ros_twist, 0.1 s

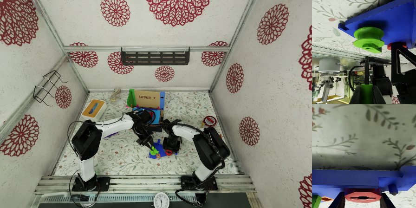R 178 -148 30, -22 11 -97, -28 -96 -5, 42. L 174 -39 106, -48 -53 -70, 69 -72 6, 14. Camera -130 -64 879, 64 0 -77, -1 -100 0

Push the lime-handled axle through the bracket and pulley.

right_twist: {linear: {x: 0.000, y: -0.006, z: 0.000}, angular: {x: 0.00, y: 0.00, z: 0.00}}
right_gripper: {position: 0.000}
left_twist: {linear: {x: 0.005, y: 0.001, z: -0.004}, angular: {x: -0.01, y: 0.02, z: -0.01}}
left_gripper: {position: 0.000}
